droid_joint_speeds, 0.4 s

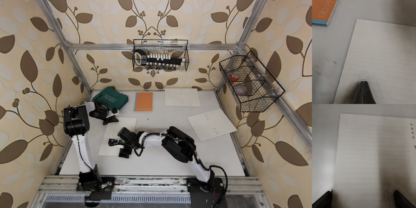R joints 65 126 84 -12 -10 -22, 201 193 18, 8 60 -80, 100 -3 8, 91. L joints 11 130 90 -56 47 97, 412 265 16, 7 -73 -68, -99 -12 2, 0. Camera -142 -38 884, 64 1 -77, 1 -100 -1

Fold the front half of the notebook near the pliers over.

[0.00, 0.00, -0.01, 0.01, 0.00, 0.00, 0.04, 0.00, 0.00, -0.01, 0.03, 0.01, 0.00, 1.00]
